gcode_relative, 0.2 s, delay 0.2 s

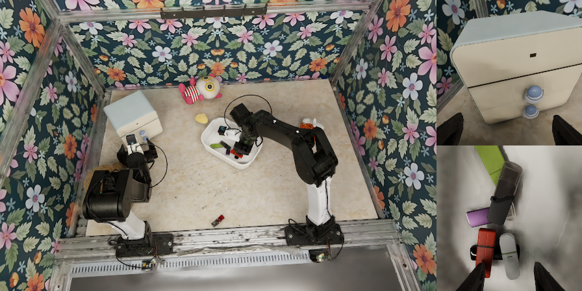R 363 -76 41, 14 14 -98, 90 -42 6, 48. L 371 351 101, 93 29 -23, 28 -96 -8, 92. Camera -151 41 994, 49 -2 -87, -6 -100 -1

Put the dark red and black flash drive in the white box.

T1 G91 G1 X-3.9 Y2.2 Z32.6 A-0.4 B0.3 C3.4 S48.3
